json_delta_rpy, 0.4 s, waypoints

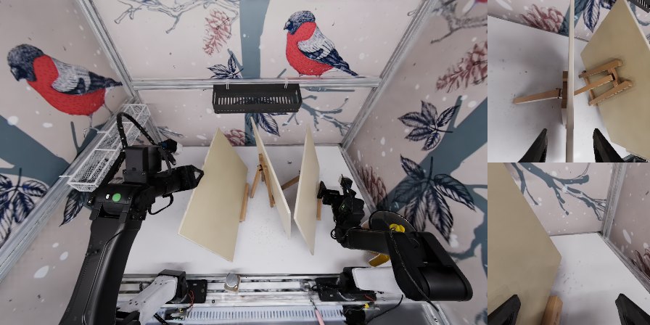R 364 -335 134, 98 -16 -15, -17 -99 0, 94. L 280 219 343, 66 -40 -63, -12 -89 44, 45. Camera -50 62 797, 64 0 -77, -1 -100 -1

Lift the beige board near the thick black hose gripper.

{"left": {"position": {"x": 21.1, "y": -16.0, "z": -25.5}, "rotation": {"roll": 0.5, "pitch": 1.6, "yaw": -0.6}, "grip": 0.47}}
